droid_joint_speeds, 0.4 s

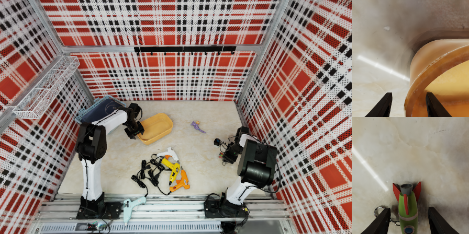R joints -21 97 51 -41 -12 -77, 274 -373 19, 12 17 -98, 83 -56 0, 52. L joints -16 124 96 -58 5 -50, 411 173 48, 5 -10 -99, 56 -82 11, 44. Camera -126 -69 881, 64 0 -77, -1 -100 0

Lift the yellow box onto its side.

[0.00, 0.00, 0.00, 0.00, 0.00, 0.00, 0.88, 0.00, 0.00, 0.00, 0.00, 0.00, 0.00, 1.00]
